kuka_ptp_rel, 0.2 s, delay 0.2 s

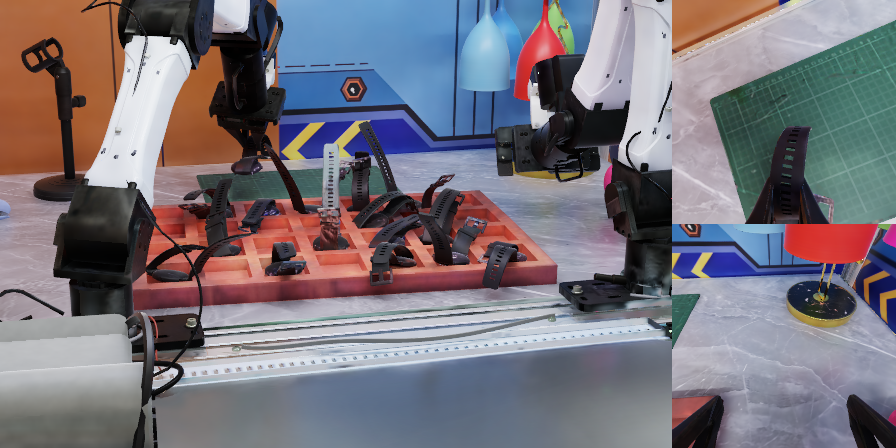R joints 4 89 19 46 11 3, 374 -317 82, 91 -15 -40, -14 -99 4, 96. L joints -25 136 118 -38 -5 1, 546 70 85, 54 -14 -83, -38 -92 -9, 20. Camera -1071 299 471, 93 -21 -30, -22 -98 0

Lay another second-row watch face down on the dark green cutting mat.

L: PTP_REL {A1 0.03, A2 0.29, A3 -1.19, A4 1.00, A5 0.10, A6 0.01}
L: GRIP(14.8)
